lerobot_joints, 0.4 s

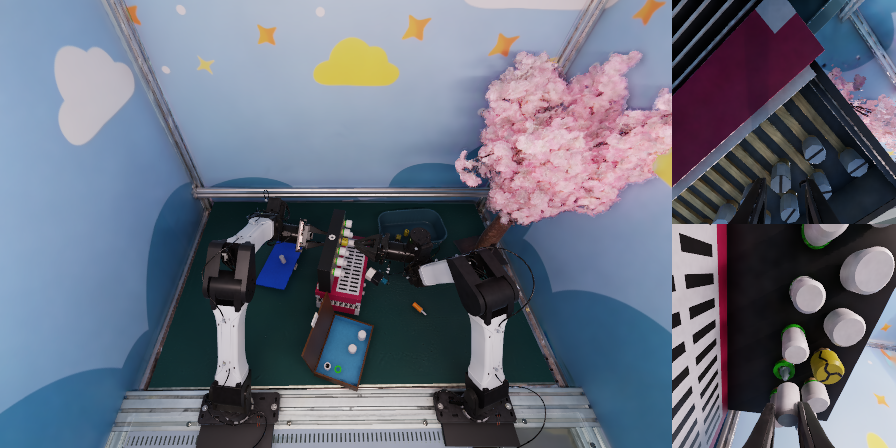R joints 19 120 59 63 -60 -100, 410 -14 168, 22 98 2, -17 2 98, 18. L joints -6 127 97 -39 80 -70, 436 86 164, -5 -99 -16, 75 -15 65, 29. Camera -131 65 903, 65 -1 -76, -1 -100 1
{"right_j1.pos": 19.1, "right_j2.pos": 120.3, "right_j3.pos": 58.8, "right_j4.pos": 63.1, "right_j5.pos": -59.5, "right_j6.pos": -99.5, "right_grip.pos": 19, "left_j1.pos": -6.3, "left_j2.pos": 127.4, "left_j3.pos": 97.2, "left_j4.pos": -38.7, "left_j5.pos": 79.6, "left_j6.pos": -70.1, "left_grip.pos": 31}

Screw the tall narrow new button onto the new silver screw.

{"right_j1.pos": 19.1, "right_j2.pos": 120.3, "right_j3.pos": 58.7, "right_j4.pos": 63.1, "right_j5.pos": -59.5, "right_j6.pos": -99.5, "right_grip.pos": 0, "left_j1.pos": -6.5, "left_j2.pos": 128.1, "left_j3.pos": 97.6, "left_j4.pos": -39.1, "left_j5.pos": 80.8, "left_j6.pos": -70.9, "left_grip.pos": 30}
